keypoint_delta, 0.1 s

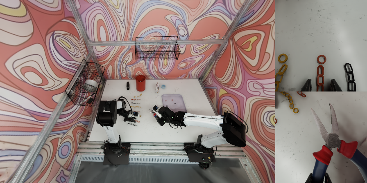R 132 803 362, -41 81 42, 72 0 70, 16. L -58 866 376, 68 71 -19, -26 -1 -97, 26. Camera 880, -3 78 63, 100 4 0

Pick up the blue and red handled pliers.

R529490519514498520496498497 L500500500499500496501500504
